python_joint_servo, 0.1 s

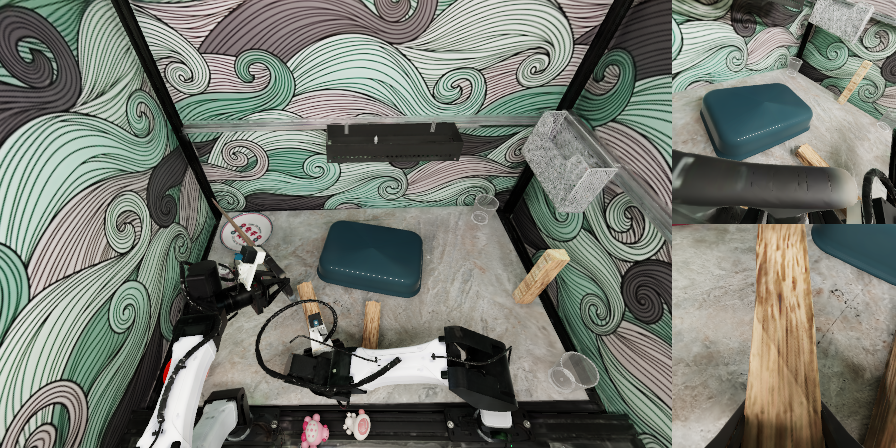R joints 81 111 74 -31 38 55, 161 100 78, 66 20 -72, 31 -95 2, 45. L joints 7 51 38 -16 58 8, 264 191 248, 56 -79 -25, -74 -61 28, 27. Camera -141 35 897, 67 3 -74, 1 -100 -3
right.servo_j([1.414, 1.941, 1.295, -0.539, 0.657, 0.959])
right.gripper.move(0.045)
left.servo_j([0.130, 0.891, 0.660, -0.273, 1.004, 0.144])
left.gripper.move(0.027)

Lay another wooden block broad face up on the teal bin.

right.servo_j([1.416, 1.905, 1.318, -0.573, 0.661, 0.959])
right.gripper.move(0.000)
left.gripper.move(0.000)
